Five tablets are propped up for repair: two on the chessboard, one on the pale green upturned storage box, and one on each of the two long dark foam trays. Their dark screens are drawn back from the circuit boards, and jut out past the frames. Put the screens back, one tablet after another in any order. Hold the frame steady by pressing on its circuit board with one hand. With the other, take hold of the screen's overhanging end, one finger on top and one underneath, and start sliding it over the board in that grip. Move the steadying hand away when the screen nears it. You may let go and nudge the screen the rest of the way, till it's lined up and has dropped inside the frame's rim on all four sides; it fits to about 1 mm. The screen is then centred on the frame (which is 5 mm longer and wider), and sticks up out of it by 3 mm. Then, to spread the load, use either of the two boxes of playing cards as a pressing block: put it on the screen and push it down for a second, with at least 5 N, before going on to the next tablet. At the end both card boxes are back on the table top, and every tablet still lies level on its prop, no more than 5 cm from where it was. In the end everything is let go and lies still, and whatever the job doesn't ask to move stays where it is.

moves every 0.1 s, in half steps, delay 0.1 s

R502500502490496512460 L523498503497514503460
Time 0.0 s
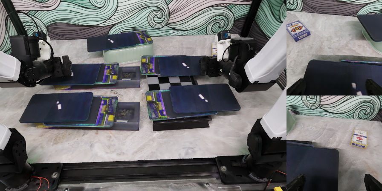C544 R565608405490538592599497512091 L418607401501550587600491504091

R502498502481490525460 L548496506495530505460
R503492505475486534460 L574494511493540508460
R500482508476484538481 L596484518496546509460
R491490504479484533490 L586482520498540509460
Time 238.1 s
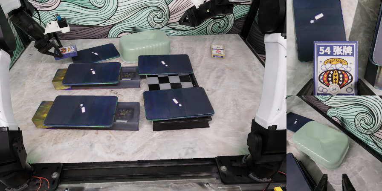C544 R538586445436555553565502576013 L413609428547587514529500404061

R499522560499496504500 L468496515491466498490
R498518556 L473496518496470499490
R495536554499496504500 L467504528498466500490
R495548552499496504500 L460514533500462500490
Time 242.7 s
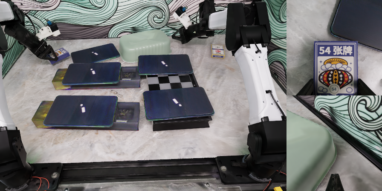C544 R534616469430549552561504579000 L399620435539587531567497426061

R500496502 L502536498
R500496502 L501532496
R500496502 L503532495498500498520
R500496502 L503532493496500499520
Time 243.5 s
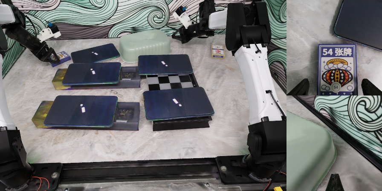C544 R534616469430549552561503579000 L399623436538586533567499426080

L502498491
L502478491
L501434494
L500390498
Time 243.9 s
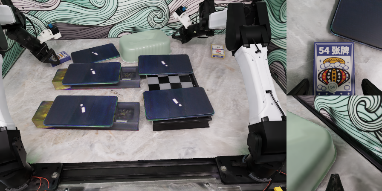C544 R534616469430549552561503579000 L399622435539587531567497426080

L502396500495486495500
L508432488487474486500
L519468473476462476500
L521468475476456473500
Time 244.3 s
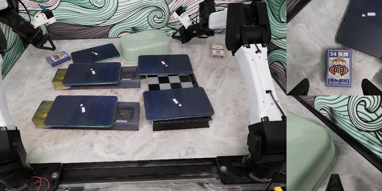C544 R534616469430549552561503579000 L399608437538585535571497430080

L527454482482454473500
L530442489486452474500
L535444492487452476500
L541450499489452476500
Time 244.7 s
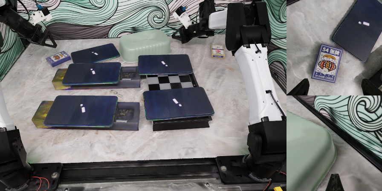C544 R534616469430549552561503579000 L401604433541585534584480449080

L549464502489452476500
L553474501489452476500
L550482505491450475461
L547486508493450477461
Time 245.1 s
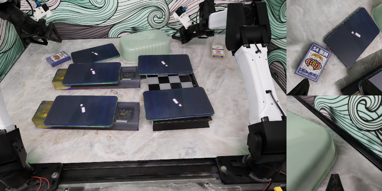C544 R534616469430549552561504579000 L408601431542583537590467471072

L542494513493448479478
R500496502 L536500517493448479500
R500496502 L529508518494448481500
R500496502 L520512518494450483500
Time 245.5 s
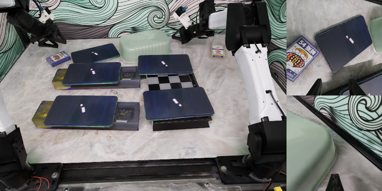C544 R534616469430549552561504579000 L416603430543581540589455495041

L509506521500460490500
L503502522500464492500
L501498522503468495500
R500496502 L500500518501470496500
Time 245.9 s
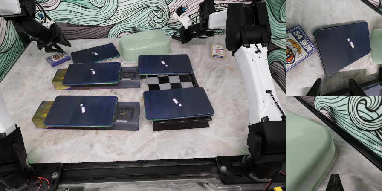C544 R534616469430549552561504579000 L418607430542579544584447514041

L501500516502474498500
L499502516501472496500
R500496502 L497502515501470494500
R500496502 L497502515499468494500
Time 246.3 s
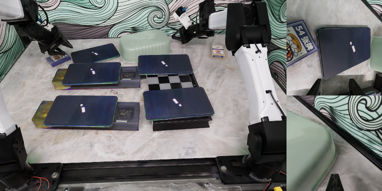C544 R534616469430549552561504579000 L419610430541579546578444526041

R500496502 L497496515502474498500
R500496502 L498488517504482501500
L495484515505488503500
L495484513507492505500
